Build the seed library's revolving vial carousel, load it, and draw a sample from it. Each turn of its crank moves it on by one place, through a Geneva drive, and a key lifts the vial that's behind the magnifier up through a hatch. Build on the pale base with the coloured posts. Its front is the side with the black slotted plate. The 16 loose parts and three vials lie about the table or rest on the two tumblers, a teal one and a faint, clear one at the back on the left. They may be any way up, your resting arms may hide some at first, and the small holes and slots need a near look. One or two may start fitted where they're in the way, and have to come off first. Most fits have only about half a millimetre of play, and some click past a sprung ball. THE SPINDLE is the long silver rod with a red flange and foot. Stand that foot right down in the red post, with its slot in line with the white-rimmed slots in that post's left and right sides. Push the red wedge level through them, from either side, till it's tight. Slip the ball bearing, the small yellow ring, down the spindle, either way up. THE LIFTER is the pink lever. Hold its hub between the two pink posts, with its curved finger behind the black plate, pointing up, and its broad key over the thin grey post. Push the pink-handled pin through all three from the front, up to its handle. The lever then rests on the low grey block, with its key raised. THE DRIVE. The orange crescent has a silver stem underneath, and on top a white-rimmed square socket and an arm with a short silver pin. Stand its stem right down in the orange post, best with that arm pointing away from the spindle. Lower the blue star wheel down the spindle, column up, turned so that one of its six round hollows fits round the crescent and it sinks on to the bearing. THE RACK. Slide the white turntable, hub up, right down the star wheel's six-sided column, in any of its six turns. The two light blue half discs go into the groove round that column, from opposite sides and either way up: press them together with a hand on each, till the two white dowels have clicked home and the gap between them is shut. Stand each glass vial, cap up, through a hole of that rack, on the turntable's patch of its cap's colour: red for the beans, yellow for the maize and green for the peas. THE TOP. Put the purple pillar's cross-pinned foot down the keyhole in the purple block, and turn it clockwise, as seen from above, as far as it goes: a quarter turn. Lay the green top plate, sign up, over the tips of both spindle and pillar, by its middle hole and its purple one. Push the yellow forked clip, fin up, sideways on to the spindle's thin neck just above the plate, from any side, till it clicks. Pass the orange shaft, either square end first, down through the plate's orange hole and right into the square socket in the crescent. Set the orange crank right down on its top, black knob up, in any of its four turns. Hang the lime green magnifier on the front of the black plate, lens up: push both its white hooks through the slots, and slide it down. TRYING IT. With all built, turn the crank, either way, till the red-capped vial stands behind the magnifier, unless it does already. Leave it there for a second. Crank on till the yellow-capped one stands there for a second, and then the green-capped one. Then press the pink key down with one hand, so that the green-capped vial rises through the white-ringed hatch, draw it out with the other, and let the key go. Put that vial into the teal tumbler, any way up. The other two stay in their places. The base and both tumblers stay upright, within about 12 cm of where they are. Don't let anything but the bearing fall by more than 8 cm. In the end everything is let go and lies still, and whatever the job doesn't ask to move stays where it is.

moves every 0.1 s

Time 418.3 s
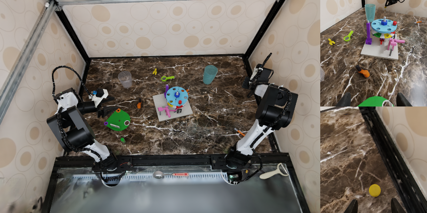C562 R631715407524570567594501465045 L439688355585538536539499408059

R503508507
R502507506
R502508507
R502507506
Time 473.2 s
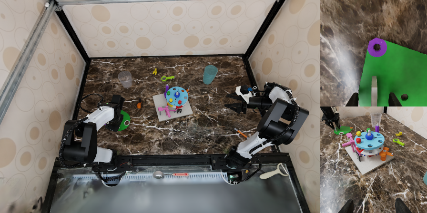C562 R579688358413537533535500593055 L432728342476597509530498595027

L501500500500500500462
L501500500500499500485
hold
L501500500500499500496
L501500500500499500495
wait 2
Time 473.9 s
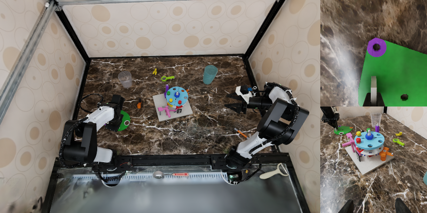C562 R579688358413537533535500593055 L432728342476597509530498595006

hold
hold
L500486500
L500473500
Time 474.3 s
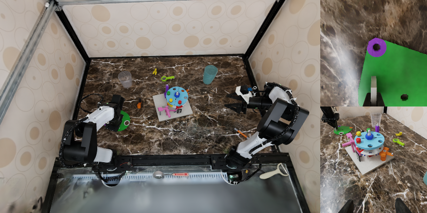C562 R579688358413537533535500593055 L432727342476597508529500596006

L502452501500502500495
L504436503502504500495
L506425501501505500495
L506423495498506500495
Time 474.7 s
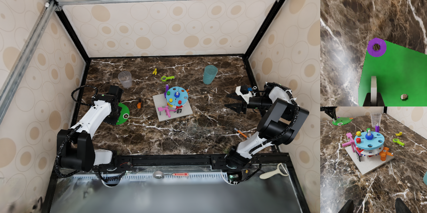C562 R579688358413537533535500593055 L433711345477596512530495595006

L513429494496507501495
L521434495495509501495
L530453498495513501495
L532471501495515502495
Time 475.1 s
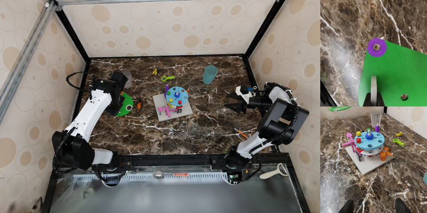C562 R579688358413537533535500593055 L442689349479597515542495591006

L532483502495515502495
L533489507497515501495
L535490513500514500495
L538493515501515500495
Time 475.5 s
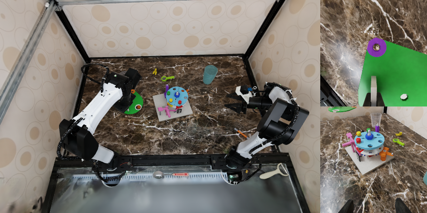C562 R579688358413537533535500593055 L454687351479597514556500583006

L529494512502512500495
L530494514502512500495
L532493517503513499495
L539492521503515499495
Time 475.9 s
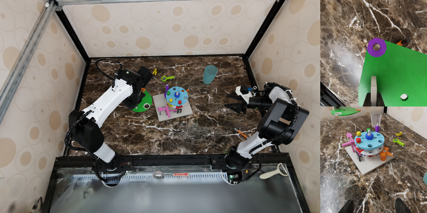C562 R579688358413537533535500593055 L465687355481597516565501576006

L532493517503513499495
L532493517503514499495
L534493518503515499495
L540493521503517498495
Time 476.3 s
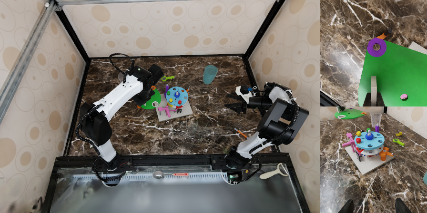C562 R579688358413537533535500593055 L474688359483597518573500568006

L532494517502514499495
L532494516502514499495
L535492517503515499495
L541492519502517499495
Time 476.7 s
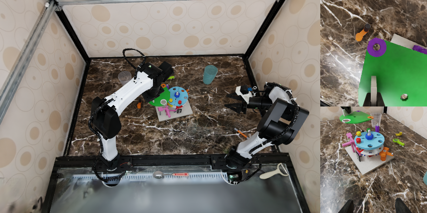C562 R579688358413537533535500593055 L486688365485597521581500559006

L532493514502515499495
L530494513501515500495
L531492513501515500495
L536491517502516499495
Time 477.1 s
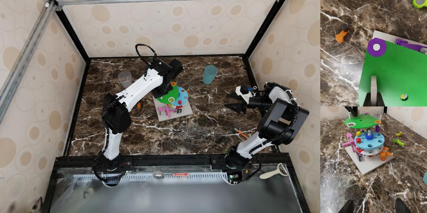C562 R579688358413537533535500593055 L497689370488597523588499548006

L530493513501514499495
L523493508500514500495
L518491506500514501495
L516489506501514500495
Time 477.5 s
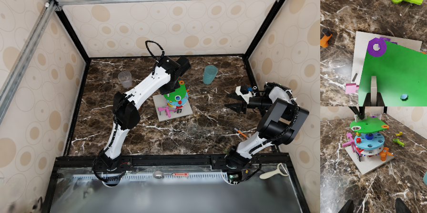C562 R579688358413537533535500593055 L507689374492597525593498536006

L514490504501513500495
L510491502501511500495
L507495502501508500495
L505498501501506500495
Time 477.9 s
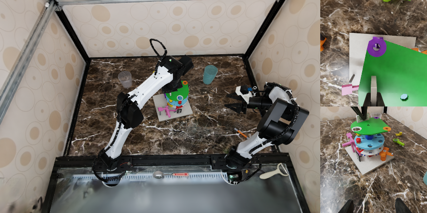C562 R579688358413537533535500593055 L510688375494597525596499529006

L504501501501505500495
L504503502501505499495
L504504501501504499495
L504501502502504499495
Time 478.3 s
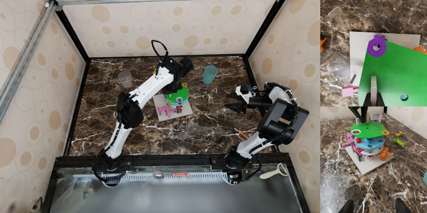C562 R579688358413537533535500593055 L509691374492597523596501527006

L505495503503503498495
L504494502503503498495
L503494501502503498495
L503494501502503498495
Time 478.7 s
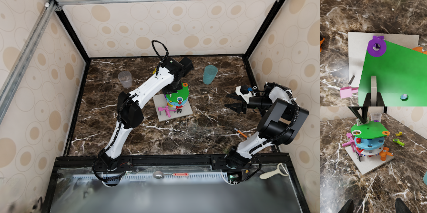C562 R579688358413537533535500593055 L510691375493597523596501527006

L503493501502503499495
L502494501502503499495
L502494501502502499495
L501494501
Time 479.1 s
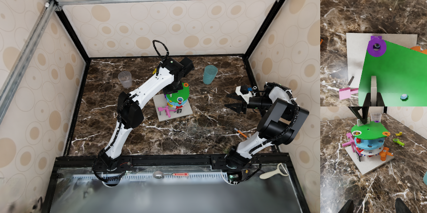C562 R579688358413537533535500593055 L511692375494597524597500525006

L499493500
L499493500
L499494500
L499494500
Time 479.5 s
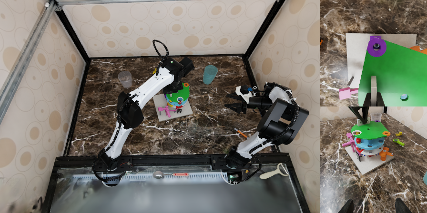C562 R579688358413537533535500593055 L511691375494597525597500524006

L499495500
L499497500
hold
hold
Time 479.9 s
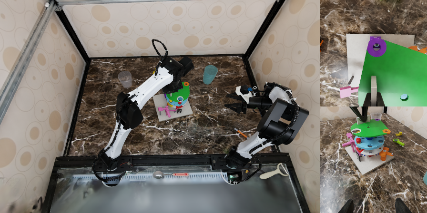C562 R579688358413537533535500593055 L511690375495597525597499524006

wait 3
L500502502501500500495
L500503504503501499495
L500502504
L501498504503500499495
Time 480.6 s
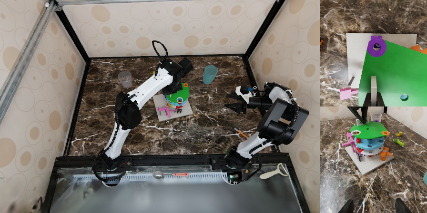C562 R579688358413537533535500593055 L510691375495597526597499524006

L502496505
L501498504
L501498504
L501498504
L502498504
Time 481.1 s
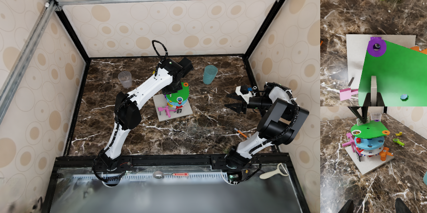C562 R579688358413537533535500593055 L510691375495596527597499524006

L502498503
L501499503
L500503501
L500503501
L500503500
L500503500
L500503500
L500503500
L500503500
L500503500
L500503500
L500503500
L500503500
L500503500
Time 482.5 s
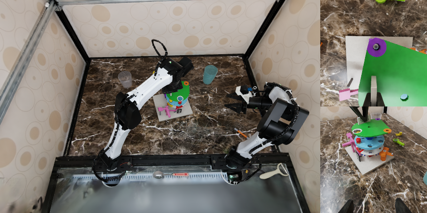C562 R579688358413537533535500593056 L511690376496596528597498524006

L500502500
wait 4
L500501500
L500502500
L500504500
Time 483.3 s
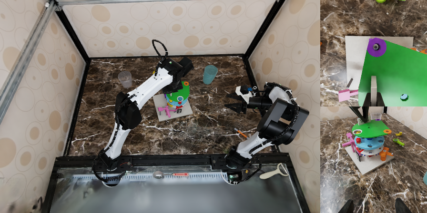C562 R579688358413537533535500593056 L511690376495596528597498524006

L500505500499501500495
L499507499
L498509498498501502495
L499511497497501502495
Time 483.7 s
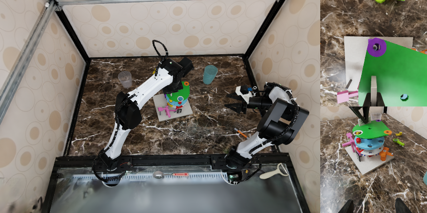C562 R579688358413537533535500593056 L511691376496596528597497524006

L499512498497501502495
L498514498498501501495
L498516498
L500500500500500500495
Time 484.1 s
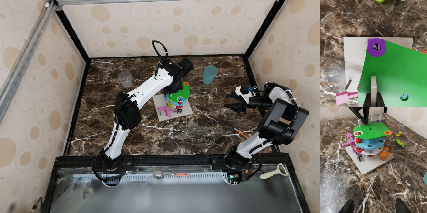C562 R579688358413537533535500593056 L511692376496596529597497524006

hold
hold
L498501498
L497501498
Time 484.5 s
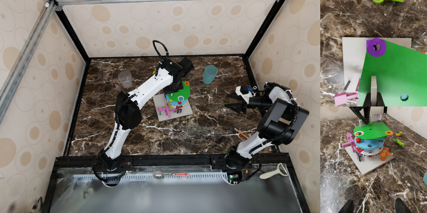C562 R579688358413537533535500593056 L512692377496596529597497524006

L497501498
L497500497
L496500496498500501495
L495500495498500502495
L494500494497500502495
L494500494497501502495
L495500495497500502495
L496500495
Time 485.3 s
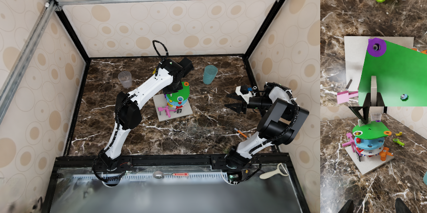C562 R579688358413537533535500593056 L511692376495596527597499524006

L497500496
L499500498
hold
hold
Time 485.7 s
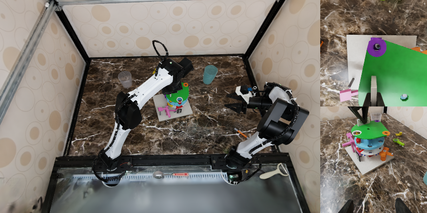C562 R579688358413537533535500593056 L510692375494596526597500524006

hold
hold
hold
hold
L502500502
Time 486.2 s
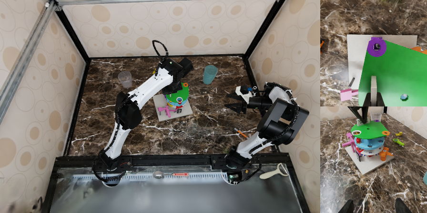C562 R579688358413537533535500593056 L510691375494596526597500524006

L503500503501501499495
L503500503
L502500501
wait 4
L501500501
L501500502
L501501502
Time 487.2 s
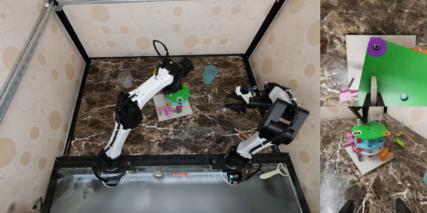C562 R579688358413537533535500593056 L510692375494596526597500523006

L501501502
L501502502
L501503501
L501505501499499500495
L500506501
L500508501
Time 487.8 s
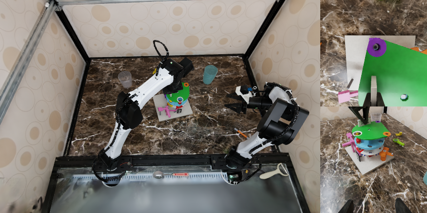C562 R579688358413537533535500593056 L511692376494596526597499523006

L500510501498499501495
L500511501
L500513501497499502495
L500512501498499502495
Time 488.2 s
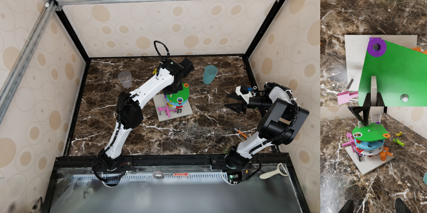C562 R579688358413537533535500593056 L511694376493597525597501523006

L500509501
L500503501
hold
hold
L500501501500499500531
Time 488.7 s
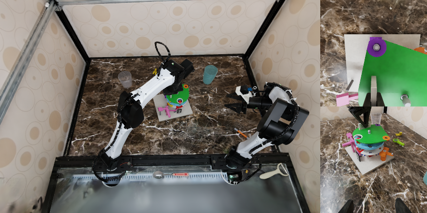C562 R579688358413537533535500593056 L511695376492597524597502523006

L500501501500500500531
L500501501500500500522
hold
hold
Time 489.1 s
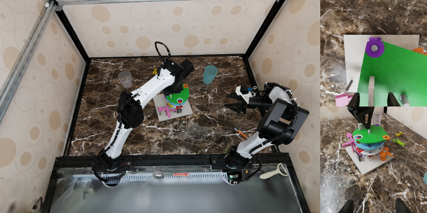C562 R579688358413537533535500593056 L511695376493597525597502523036

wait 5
L499492499501500499500
L500484497502500498500
L500477496504500496500
L501469495505500495500
L498458490507500494500
L494447486509500492500
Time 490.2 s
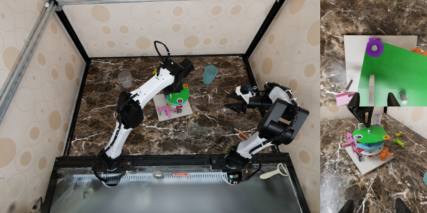C562 R579688358413537533535500593056 L511692376494596526597499523036

L488452502512504493500
L484465518514508495500
L486483527513510498500
L486491539513511500500
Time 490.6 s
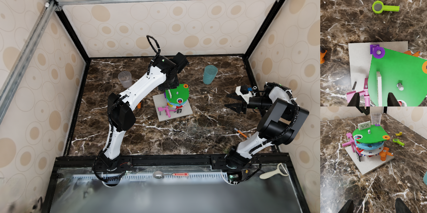C562 R579688358413537533535500593056 L507684378500594533598493519036

L487489544514512500500
L488483547515513500500
L491484536513511500500
L492486536513511500505
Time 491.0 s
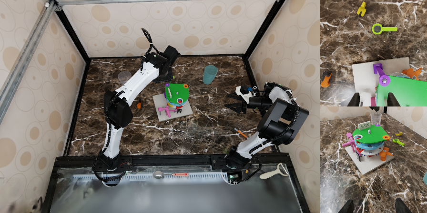C562 R579688358413537533535500593056 L501684391503591542599492509037

L493487539513512500505
L491488544513513501500
L493490537511511500500
L496491539511511500500
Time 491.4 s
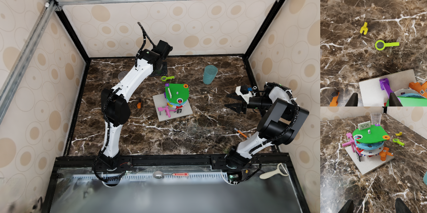C562 R579688358413537533535500593056 L495683402505587549600494500040

L499489541513513499500
L498485547514514498500
L498484541513511498500
L498487542515512498500
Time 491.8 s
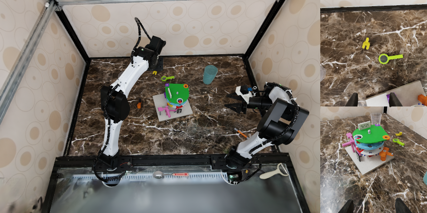C562 R579688358413537533535500593056 L490684413509584554600495491040

L499492542516515498500
L499496546517517498500
L499498537514513499500
L502510533511510499500
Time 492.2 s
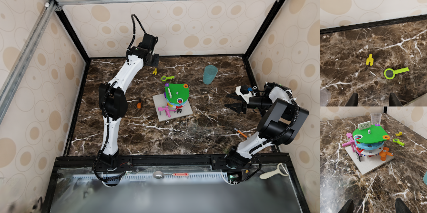C562 R579688358413537533535500593056 L486685424515578560598496481040

L505519528510509499500
L505526529510509498500
L506519524509507498500
L504519521509505498505
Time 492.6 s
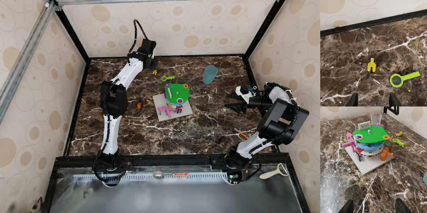C562 R579688358413537533535500593056 L485697428518578560597497475041

L506519518510504497505
L508524515510504497500
L508518514509504497500
L507514515509503497500
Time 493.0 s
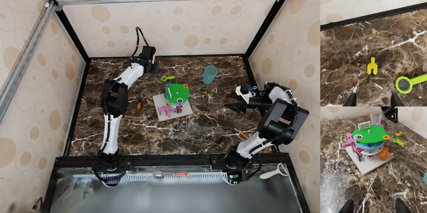C562 R579688358413537533535500593056 L485708430519577561596498473044

L506509515509503497500
L506508513509503497500
L506508511508503498500
L506507510507503498500
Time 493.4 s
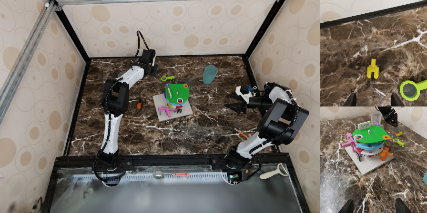C562 R579688358413537533535500593056 L485714431520576562596498472045

L506501510507502498500
L505499509507502498500
L505499508507502498500
L504501508506502498500
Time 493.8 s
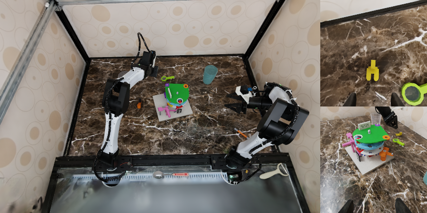C562 R579688358413537533535500593056 L485716432520575563596498472045

L504502508506502498500
L504503507506502498500
L504500506505502498500
L505497506505502498500
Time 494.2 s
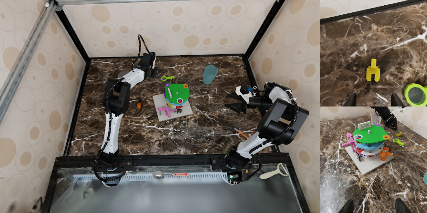C562 R579688358413537533535500593056 L485719432520575563596498472045

L505494507506502498500
L505492507506502498500
L505493507505502498500
L504493506505502498500
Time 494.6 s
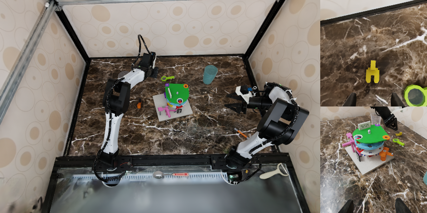C562 R579688358413537533535500593056 L486718432521573565596498471045

L504494505504502499500
L502496504503501499500
L501497502
L501498501
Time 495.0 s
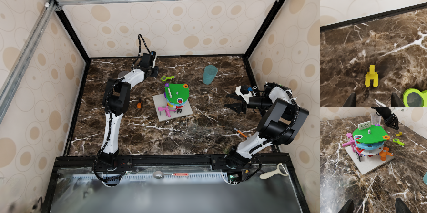C562 R579688358413537533535500593056 L486717434523571567595498470045

hold
hold
hold
L501506508500500500496
L502513515
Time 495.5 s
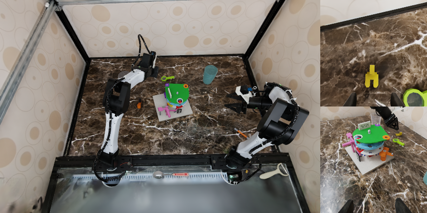C562 R579688358413537533535500593056 L486719434522571566595498470043

L502512515
L503511516501501500500
L504504516
L506499519503501499500
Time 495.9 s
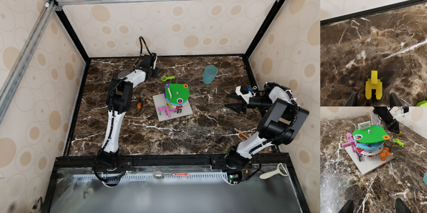C562 R579688358413537533535500593056 L487725438522572566595498469042

L505498515
L504500511
L503501509
L503501510
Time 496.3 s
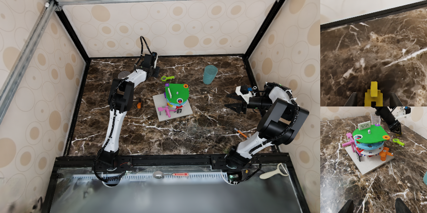C562 R579688358413537533535500593056 L488726441523571567595498469042

L503501508
L503501508
L502502507
L502501506
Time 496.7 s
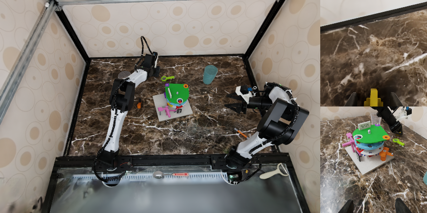C562 R579688358413537533535500593056 L489728443523570567595498469042

L501500504
L500498502
L501496502
L501496502
